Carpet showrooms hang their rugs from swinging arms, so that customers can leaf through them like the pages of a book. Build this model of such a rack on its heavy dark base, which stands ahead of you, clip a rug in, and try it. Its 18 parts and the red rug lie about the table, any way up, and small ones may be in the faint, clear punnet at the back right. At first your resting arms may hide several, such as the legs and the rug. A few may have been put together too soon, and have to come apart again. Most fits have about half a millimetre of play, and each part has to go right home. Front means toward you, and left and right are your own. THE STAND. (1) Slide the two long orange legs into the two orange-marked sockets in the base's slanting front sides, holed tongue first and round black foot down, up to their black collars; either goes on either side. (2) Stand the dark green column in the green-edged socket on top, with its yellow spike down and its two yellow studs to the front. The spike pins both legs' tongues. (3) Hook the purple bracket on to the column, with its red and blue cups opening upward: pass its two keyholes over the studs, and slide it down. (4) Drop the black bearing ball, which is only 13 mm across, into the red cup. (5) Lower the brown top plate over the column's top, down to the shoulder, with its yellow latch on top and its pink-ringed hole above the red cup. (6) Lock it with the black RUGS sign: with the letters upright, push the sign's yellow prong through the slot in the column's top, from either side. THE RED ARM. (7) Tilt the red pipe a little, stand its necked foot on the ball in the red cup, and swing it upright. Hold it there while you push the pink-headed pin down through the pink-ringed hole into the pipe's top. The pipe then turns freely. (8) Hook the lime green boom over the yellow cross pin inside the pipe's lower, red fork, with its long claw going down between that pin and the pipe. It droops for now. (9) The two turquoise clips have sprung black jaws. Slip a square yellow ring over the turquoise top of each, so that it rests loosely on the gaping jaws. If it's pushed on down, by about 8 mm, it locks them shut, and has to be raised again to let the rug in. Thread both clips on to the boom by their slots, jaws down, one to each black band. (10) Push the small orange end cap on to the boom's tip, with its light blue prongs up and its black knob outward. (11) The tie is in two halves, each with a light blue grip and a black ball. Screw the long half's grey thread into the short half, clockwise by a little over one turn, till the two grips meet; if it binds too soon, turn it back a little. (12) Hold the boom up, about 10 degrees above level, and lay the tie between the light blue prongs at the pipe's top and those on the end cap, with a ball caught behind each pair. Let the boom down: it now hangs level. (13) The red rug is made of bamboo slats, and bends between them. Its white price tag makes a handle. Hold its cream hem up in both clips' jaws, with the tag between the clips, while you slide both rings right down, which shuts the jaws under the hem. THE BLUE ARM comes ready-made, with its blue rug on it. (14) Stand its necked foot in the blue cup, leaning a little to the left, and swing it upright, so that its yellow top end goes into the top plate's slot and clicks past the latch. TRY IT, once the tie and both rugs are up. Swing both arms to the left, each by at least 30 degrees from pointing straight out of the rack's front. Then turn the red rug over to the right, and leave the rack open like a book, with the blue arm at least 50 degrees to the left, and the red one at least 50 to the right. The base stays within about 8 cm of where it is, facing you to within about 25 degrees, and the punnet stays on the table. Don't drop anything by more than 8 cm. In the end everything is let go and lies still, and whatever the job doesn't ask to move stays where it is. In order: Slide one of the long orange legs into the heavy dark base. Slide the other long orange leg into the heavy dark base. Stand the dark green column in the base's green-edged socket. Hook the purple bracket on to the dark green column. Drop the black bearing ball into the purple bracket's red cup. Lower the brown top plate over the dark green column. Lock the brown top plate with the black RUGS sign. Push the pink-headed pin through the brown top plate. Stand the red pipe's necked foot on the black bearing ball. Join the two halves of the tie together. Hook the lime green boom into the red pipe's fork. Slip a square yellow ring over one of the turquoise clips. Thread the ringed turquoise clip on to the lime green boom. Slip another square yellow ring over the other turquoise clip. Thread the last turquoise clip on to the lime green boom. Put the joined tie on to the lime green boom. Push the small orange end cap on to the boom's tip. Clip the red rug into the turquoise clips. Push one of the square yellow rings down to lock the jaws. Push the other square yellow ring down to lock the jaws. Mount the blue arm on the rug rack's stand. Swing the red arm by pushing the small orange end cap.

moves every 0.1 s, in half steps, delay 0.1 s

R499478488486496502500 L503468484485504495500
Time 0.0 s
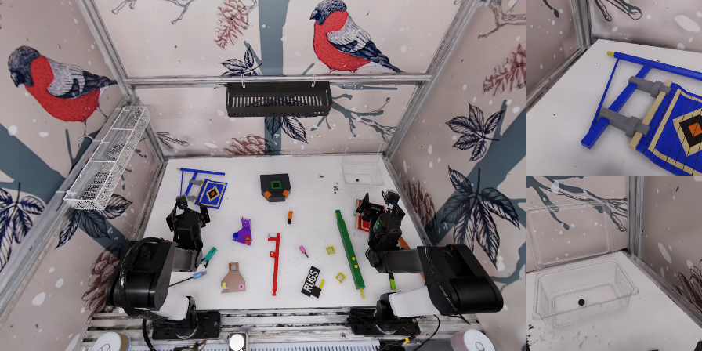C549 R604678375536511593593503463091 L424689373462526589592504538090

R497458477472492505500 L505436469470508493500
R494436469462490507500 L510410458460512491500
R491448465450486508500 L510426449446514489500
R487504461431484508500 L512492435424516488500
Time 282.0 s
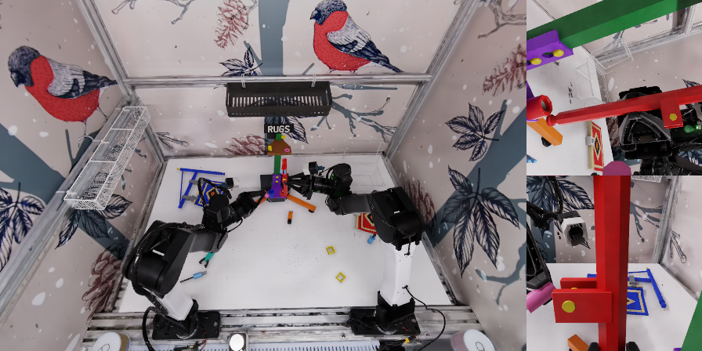C549 R517668388401498515515491598013 L497671376575508565527406480014

R499482513518514504490
R499476513518514504490
R499470513518512504490
R499464513518514504490
R499462513518512504490
R500462515519514506490
R500462515517514510490
R500468515518514513490
R500474515521514516490
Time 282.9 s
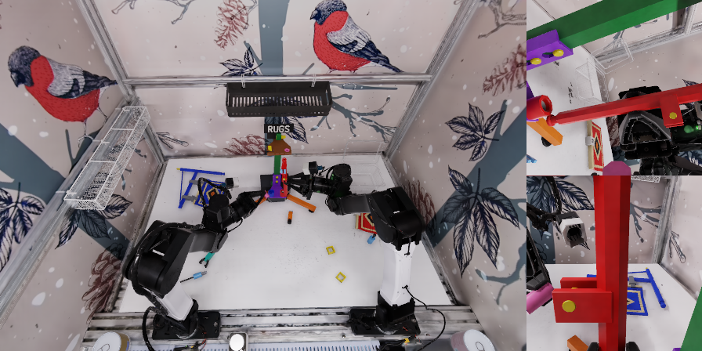C549 R517668388401497515515492598013 L497671376575508565527406480014

R500480515520514518490
R500480515521514516490
R502480516519516511490
R503478519516516509490
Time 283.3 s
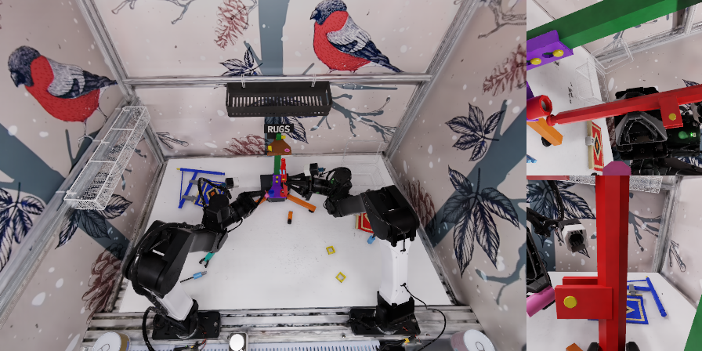C549 R516669388401492514515490598013 L497671376575508565527406480014

R503480519515518507490
R503478519515516507490
R503480519513518506490
R503480519513518506490
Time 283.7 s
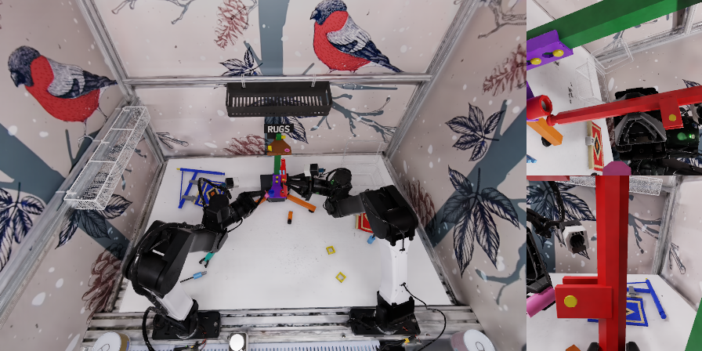C549 R516669388401491514515490598013 L497671376575508565527406480014

R503480519513518506490
R504480520513516506490
R504474520513516506490
R504468520513516506490
R504462520515516507490
R503460519515516507490
R504462520516514509490
R504462520516512514490
R505468518517510516490
R505474518518508519490
R503478517520508520490
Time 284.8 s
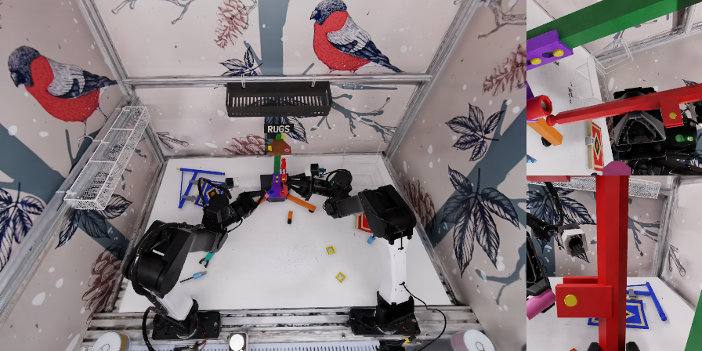C549 R517668388402488514515491598013 L497671376575508565527406480014

R503480517519508515490
R503478517517510512490
R503478517514510508490
R503478519513512506490
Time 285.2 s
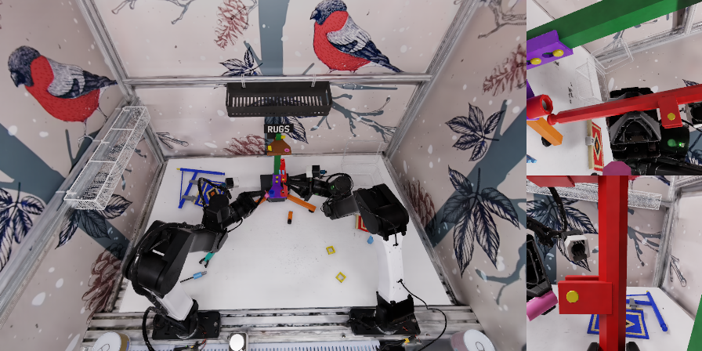C549 R517669388402483512514489598013 L497671376575508565527406480014

R503478519513512506490
R503478519513512506490
R503478519513512506490
R503478519513512506490
R503478519513512506490
R503478519513512506490
R503478519513512506490
R503478519513512506490
R503478519513512506490
R503478519513512506490
R503478519513512506490
R503478519513512506490
R503478519513512506490
R503480519511512505490
R507470519515512507490
R507470519515512507490
R505470518515512507490
R503470517515512507490
R505470518515512507490
R505470518515512507490
R505470518515512507490
R503470517515512507490
R503472517515512507490
R505472518515512507490
R505466518515512507490
R505460518515512507490
R504454515515512507490
R504454515515512507490
R504450520517512510490
R505444524517514510490
R505444522517514510490
R506444520520514509490
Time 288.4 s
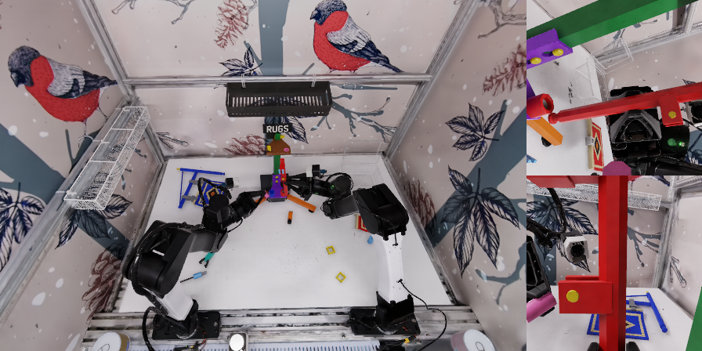C549 R516668389402483512514489598013 L497671376575508565527406480014

R506444520522514510490
R507446519522514510490
R505444518522514510490
R505446518522514510490
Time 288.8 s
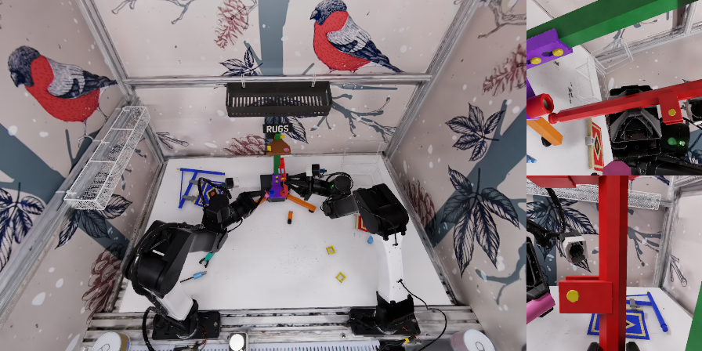C549 R516668389402483512514490599013 L497671376575508565527406480014

R505446518522514510490
R507444519522514510490
R507446519522514510490
R508438517522514510490
R506430516522514510490
R507422514522514510490
R507416514522514510490
R507416514524514511490
R508418512526514511490
R508418510528514510490
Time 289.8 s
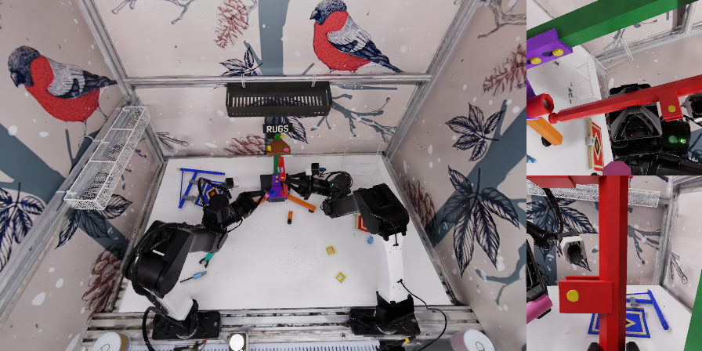C549 R516668389402484513514492599013 L497671376575508565527406480014

R508418510528514510490
R508418510528514510490
R508416510527514512490
R508418510527514512490
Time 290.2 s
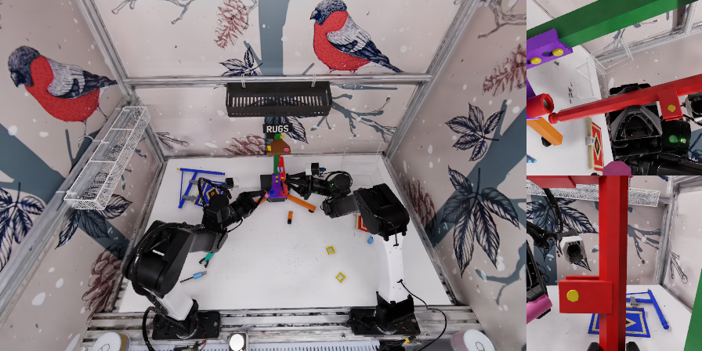C549 R516668389402484513514493599013 L497671376575508565527406480014

R508418510527514512490
R508418510527514512490
R508418510527514512490
R508418510527514512490
R508416510527514512490
R508418510527514512490
R508418510527514512490
R508418510527514512490
R508418510527514512490
R509412509527514512490
R509406509527514512490
R509400509527514512490
R511398509530512516490
R513398510536512518490
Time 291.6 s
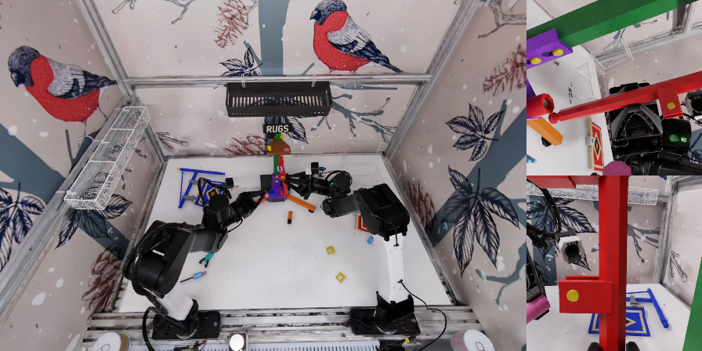C549 R516668390402484513514494599013 L497671376575508565527406480014

R512402512538514517490
R509404509538514517490
R509406509541514516490
R509406509541514516490
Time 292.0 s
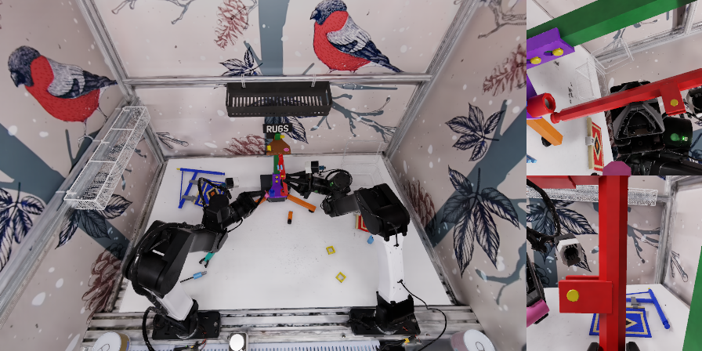C549 R516667390402484513514495599013 L497671376575508565527406480014

R509406509541514516490
R509406509541514516490
R509406509541514516490
R509406509541514516490
R509406509541514516490
R509406509541514516490
R510400507541514516490
R510392507541514516490
R511386505541514516490
R512378503541514516490
R512378503541514516490
R512380503541514516490
R512380503541514516490
R512380503541514516490
R512380503541514516490
R512380503541514516490
R512380503541514516490
R512382503541514516490
R512382503541514516490
R512382503541514516490
R512382503541514516490
R512382503541514516490
R512382503541514516490
R512382503541514516490
R512382503541514516490
R512382503541514516490
R512376503541514516490
R513370501541514516490
R513366501541514516490
R514366502544514520490
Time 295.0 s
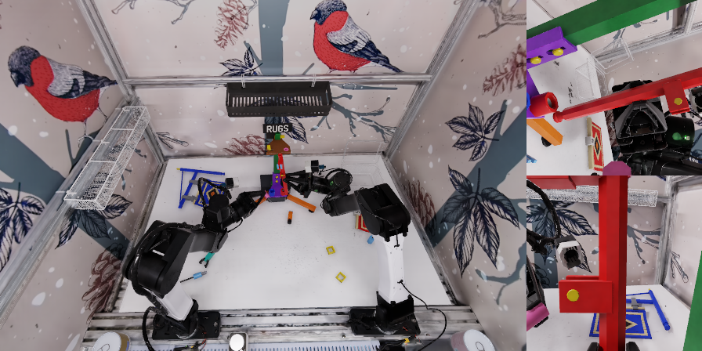C549 R516666390402484513514495599013 L497671376575508565527406480014

R516372503547514523490
R515382505547516521490
R515384505549516522490
R515386505550516520490
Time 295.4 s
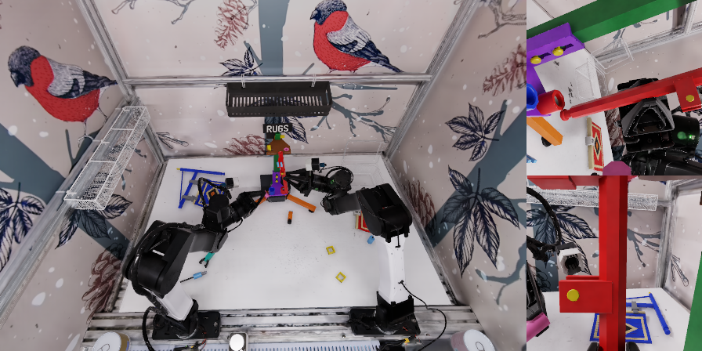C549 R516664390402484513514496599013 L497671376575508565527406480014

R515386505550516520490
R515386505550516520490
R515386505549516522490
R515386505547516521490
R515386505547516521490
R515386505550516520490
R515386505550516520490
R516386509555520520490
R516386509555520520490
R516386509555520520490
R516388509555520520490
R516388509555518520490
R516388509555520520490
R516388509555520520490
R516388509552520521490
R516388509552520521490
R516388509554520522490
R516386514559522520490
R516386514559522520490
R516388514558522522490
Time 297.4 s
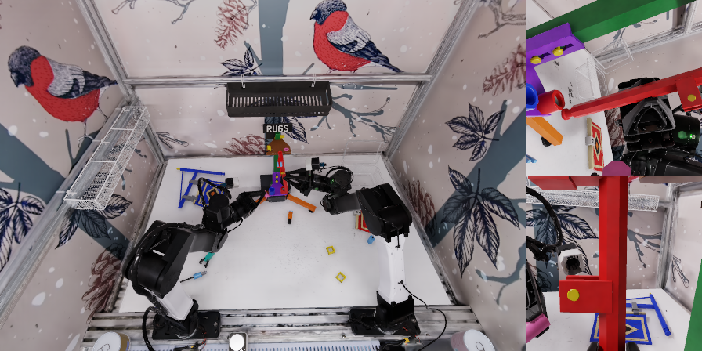C549 R516664390402484512513495599013 L497671376575508565527406480014

R518386515558522522490
R518388515556522521490
R518388515556524521490
R518386515556524521490
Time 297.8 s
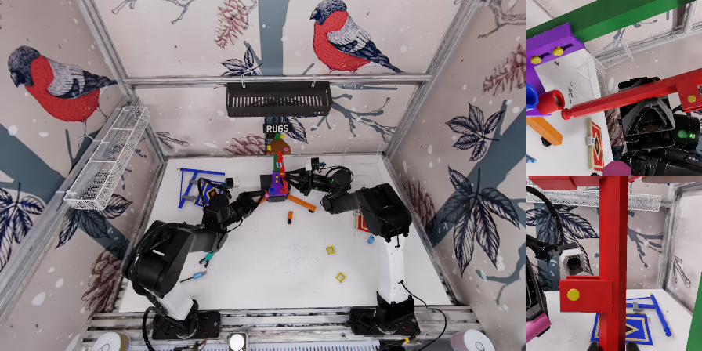C549 R515664390402484511512494599013 L497671376575508565527406480014

R518386515556524521490
R518388515556524521490
R518388515556524521490
R519388517558524522490
R519388517558524522490
R519388517558524522490
R519388517558526522490
R519388517558526522490
R519388517558526522490
R519388517558526522490
R519388517558526522490
R519388517558526522490
R519388517558526522490
R521386516563528522490
R521386516563528522490
R521386516563528522490
R521386516561528521490
R521386516561528521490
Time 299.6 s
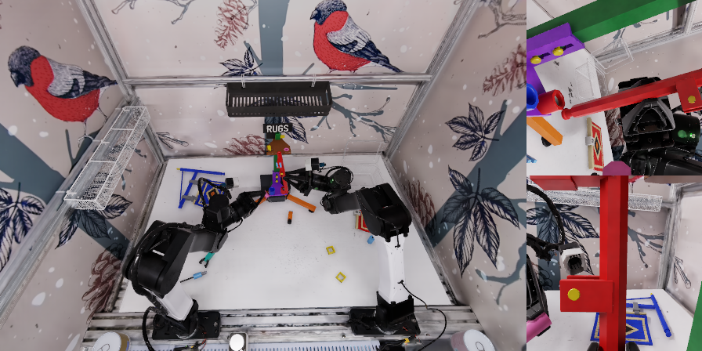C549 R515664390402484511512493599013 L497671376575508565527406480014

R521386516561528521490
R521386516561528521490
R521386516561528521490
R521386516560528523490
R521386516560528523490
R523386521564530522490
R523386521564530522490
R523386521564530522490
R523386521564530522490
R522386523564530522490
R522386523564530522490
R522386523563530522490
R522386523563530522490
R522386523563530522490
R522386523563530522490
R523378521562530523490
R524372520562530523490
R525364518562530523490
R526358516562530523490
R526358516562530523490
R526358516562530523490
R526358516562530523490
R526358516562530523490
R526358516562530523490
R526358516562530523490
R526358516562530523490
R526358516562530523490
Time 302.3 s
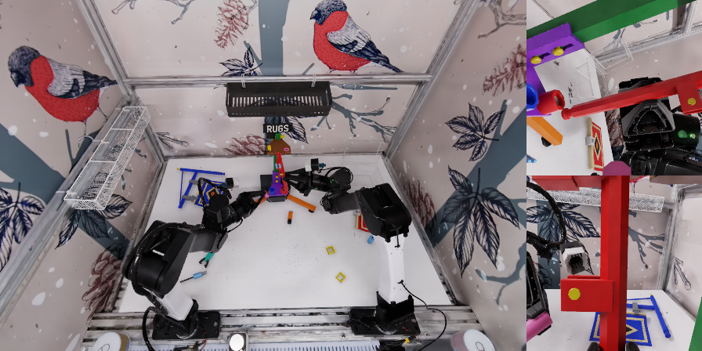C549 R515664390402484510511491599014 L497671376575508565527406480014

R526358516562530523490
R526358516562530523490
R526358516562530523490
R526358516562530523490
R526358516562530523490
R500500500500500500490
hold
R503496499
R503494499
R503494499
R505496502508502510490
R505498509511504509490
R505496509511504509490
R500500500500500500490
R500500500
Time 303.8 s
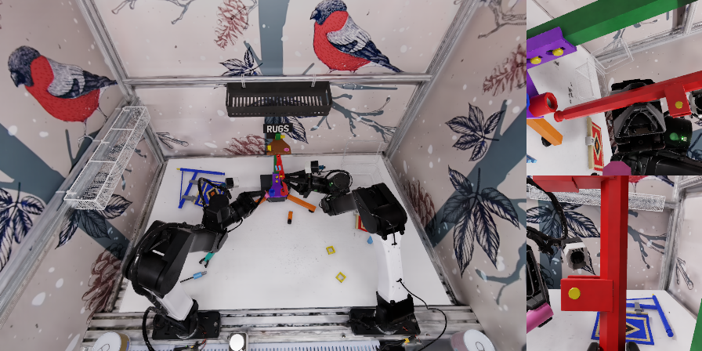C549 R515667390402482509511492599014 L497671376575508565527406480014

hold
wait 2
R500490500
R500482500
R500476500
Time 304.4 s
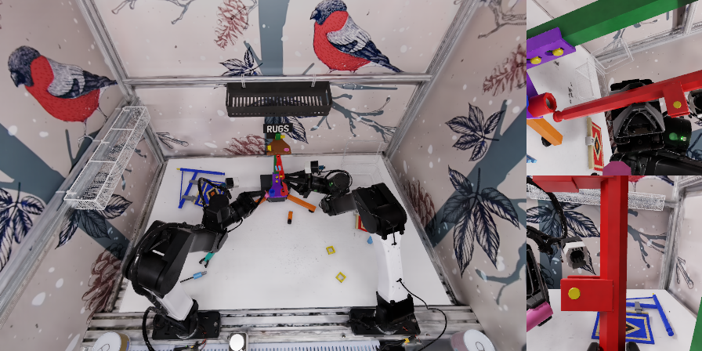C549 R515667390402483509511493599014 L497671376575508565527406480014

R501466498
R501464498
R502462496
R502462496
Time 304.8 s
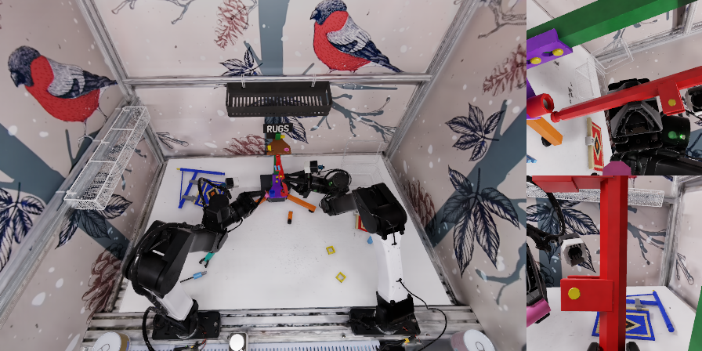C549 R515668390402484510511494599014 L497671376575508565527406480014

R502462496
R502462496
R502462496
R502464496505500502490
R501468494
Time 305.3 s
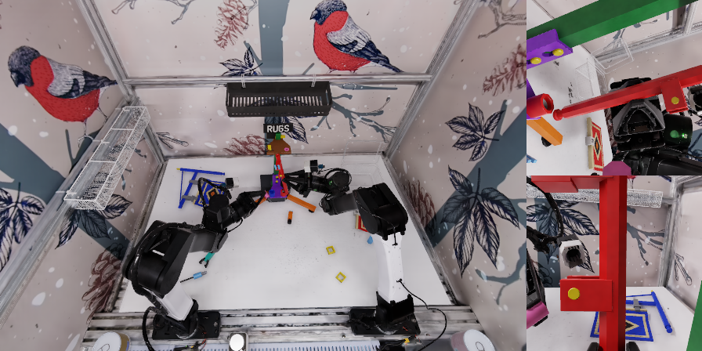C549 R515666391402483511512493599014 L497671376575508565527406480014

R501486492
R499506493496496500490
R498514495494496499490
R498514495495496498490
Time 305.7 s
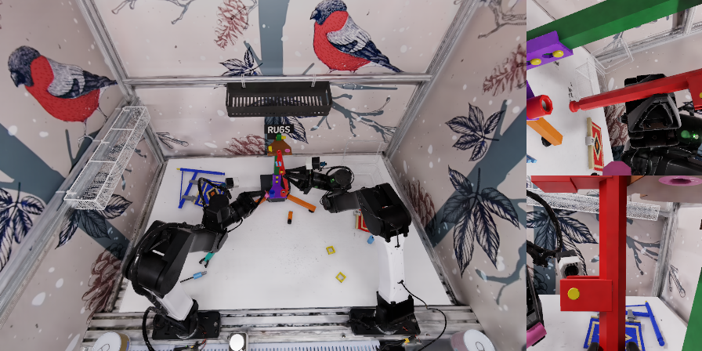C549 R515661391402481511513489599014 L497671376575508565527406480014

R500512496495496498490
R500512496
R500512496
R499512497
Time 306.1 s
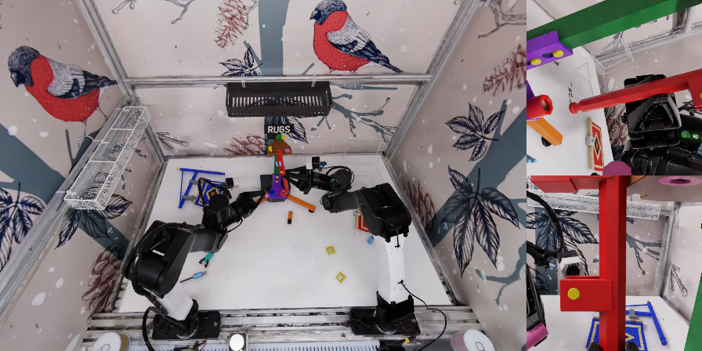C549 R515661390402482510512491599013 L497671376575508565527406480014

R499512497
R498510499
R500510500
R500510500
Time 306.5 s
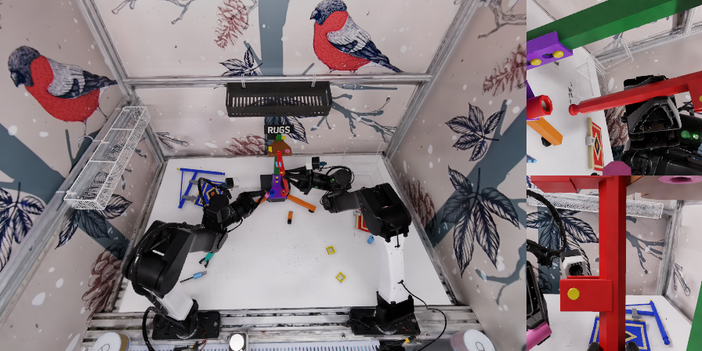C549 R515662390402482509511491599013 L497671376575508565527406480014

R500510500
R500510500
R499508502
R499506502
R499504502
hold
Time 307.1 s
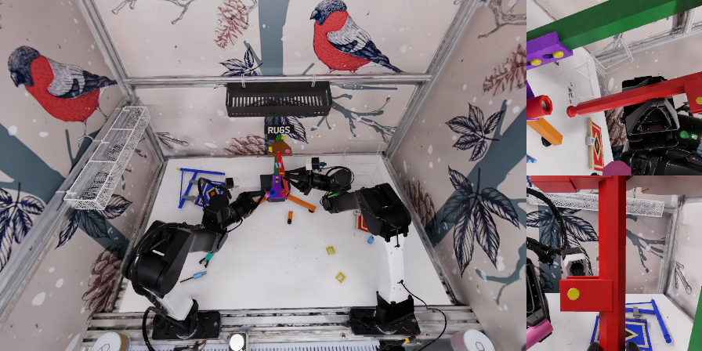C549 R515662390402483509511492599013 L497671376575508565527406480014

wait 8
R503506503505500509490
R504508506507504508490
R502504505508504506490
R503486503508504506490
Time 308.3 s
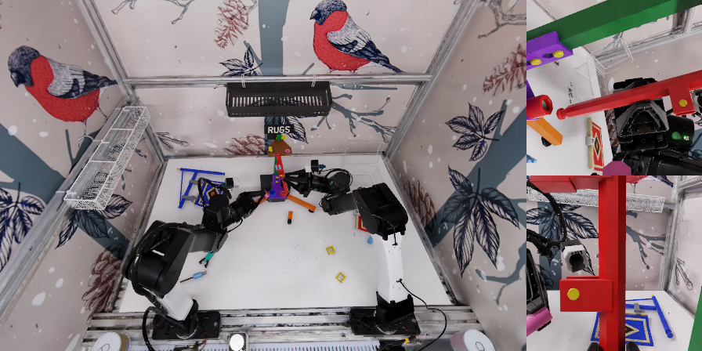C549 R515666390402483510511493599013 L497671376575508565527406480014

R504472502510504507490
R504474502510504507490
R504476502508504506490
R504476502508504506490
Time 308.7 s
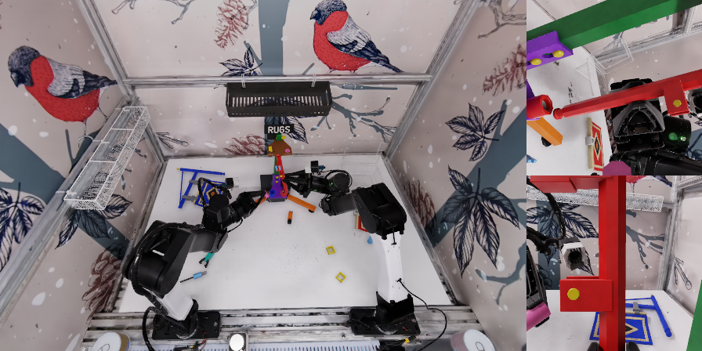C549 R515667390402482510512492599013 L497671376575508565527406480014

R502478501506502505490
R502482501505502502490
R500484500
R500486500
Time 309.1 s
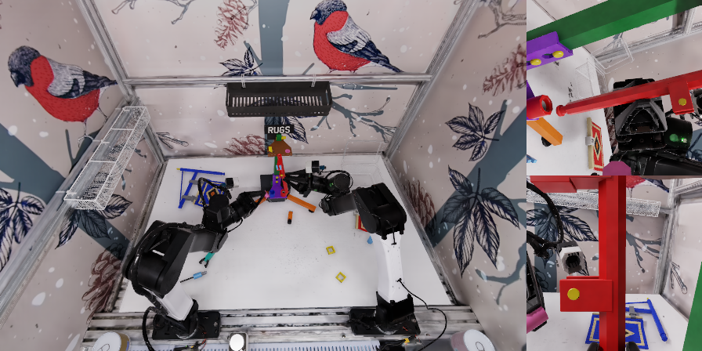C549 R515666390403480511513490599013 L497671376575508565527406480014

R500488500
R500488500
R500488500
R501488498
R501490498
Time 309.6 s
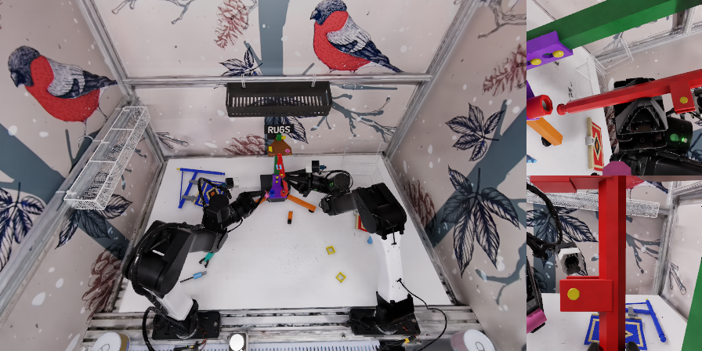C549 R515665391403480511513490599013 L497671376575508565527406480014

R501494498
hold
hold
R500504500
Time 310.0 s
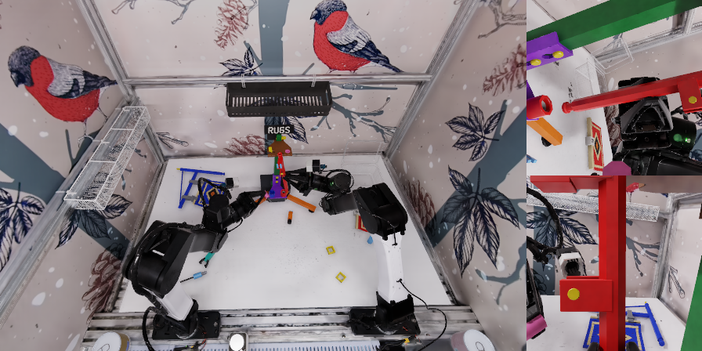C549 R516664390403480511514489598013 L497671376575508565527406480014

R500504500
R500504500
R500504500
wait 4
R499506502502502501490
R499506502
R499506502
R501506503
R501506503
R501506503
